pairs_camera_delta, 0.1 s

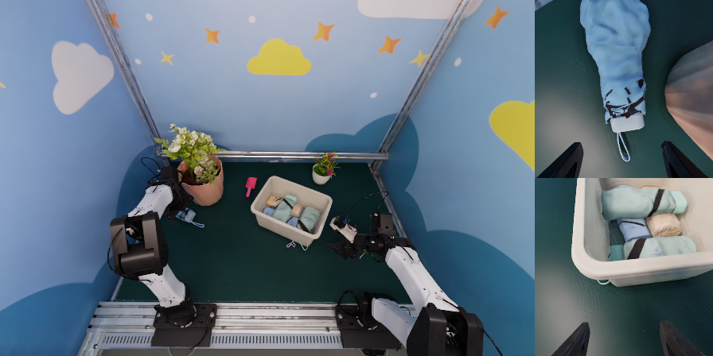R 245 229 814, -65 11 75, 55 -61 57, 60. L -365 131 918, -16 40 90, 53 -74 42, 73. Camera 882, 1 -66 -75

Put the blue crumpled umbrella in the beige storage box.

R: rotation rx=-0.1 ry=+0.0 rz=+0.0 | L: position x=-23 y=-7 z=+15 rotation rx=+1.1 ry=-5.0 rz=-0.6 grip=+1
